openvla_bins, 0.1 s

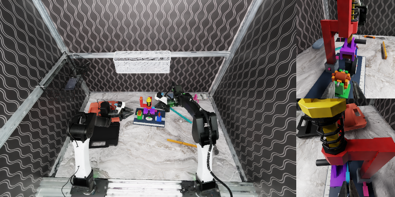R 59 57 892, -86 25 45, 13 -74 66, 5. L -120 97 918, 99 -10 13, 16 74 -66, 28. Camera 870, -3 -66 -75

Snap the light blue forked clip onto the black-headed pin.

128 128 128 128 128 128 0 128 128 128 128 128 128 76
